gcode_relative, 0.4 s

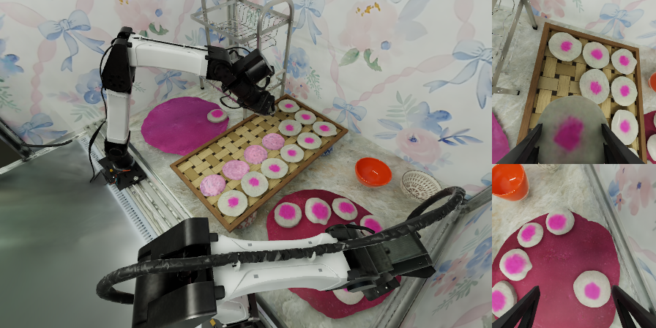R 285 -433 121, 57 -8 -82, -27 -96 -10, 92. L 454 58 162, 61 -9 -79, 10 -98 19, 66. Camera -20 -375 672, 41 46 -79, 74 -67 0

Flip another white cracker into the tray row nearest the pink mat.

T1 G91 G1 X-10.6 Y-9.6 Z-16.7 A2.0 B2.9 C-2.7 S92.3
T2 G91 G1 X11.4 Y4.0 Z-16.6 A1.6 B0.7 C0.7 S54.0
